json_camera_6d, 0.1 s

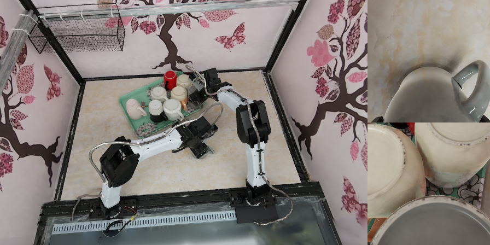R 66 -148 1080, -45 -2 89, 72 -60 35, 93. L 75 110 945, 32 28 91, 56 72 -42, 73. Camera 956, -2 -49 -87
{"right": {"position": [0.066, -0.148, 1.080], "rotation": [-0.531, -0.800, -0.280, 0.719, -0.600, 0.351], "gripper": 0.093}, "left": {"position": [0.075, 0.110, 0.945], "rotation": [0.765, -0.639, -0.074, 0.558, 0.717, -0.417], "gripper": 0.073}}

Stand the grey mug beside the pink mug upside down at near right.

{"right": {"position": [0.065, -0.156, 1.084], "rotation": [-0.524, -0.804, -0.280, 0.736, -0.593, 0.326], "gripper": 0.093}, "left": {"position": [0.075, 0.110, 0.945], "rotation": [0.765, -0.640, -0.075, 0.558, 0.717, -0.417], "gripper": 0.033}}
